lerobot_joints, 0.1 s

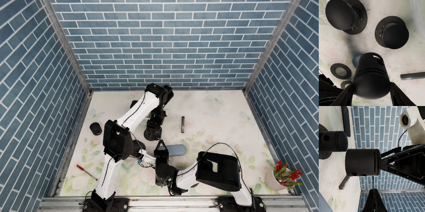R joints 77 121 50 73 76 -93, 255 51 142, 100 0 0, 0 2 100, 2. L joints -35 126 126 -95 1 -107, 324 75 163, -8 3 -100, 95 -31 -9, 56. Camera -130 62 889, 64 0 -77, -1 -100 0
{"right_j1.pos": 76.9, "right_j2.pos": 121.5, "right_j3.pos": 50.1, "right_j4.pos": 73.2, "right_j5.pos": 76.4, "right_j6.pos": -92.9, "right_grip.pos": 2, "left_j1.pos": -35.0, "left_j2.pos": 125.5, "left_j3.pos": 126.2, "left_j4.pos": -95.3, "left_j5.pos": 1.4, "left_j6.pos": -106.7, "left_grip.pos": 61}

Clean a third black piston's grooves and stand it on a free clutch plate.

{"right_j1.pos": 76.9, "right_j2.pos": 121.5, "right_j3.pos": 50.1, "right_j4.pos": 73.2, "right_j5.pos": 76.3, "right_j6.pos": -92.9, "right_grip.pos": 0, "left_j1.pos": -35.0, "left_j2.pos": 125.9, "left_j3.pos": 126.8, "left_j4.pos": -92.3, "left_j5.pos": 0.0, "left_j6.pos": -108.9, "left_grip.pos": 17}
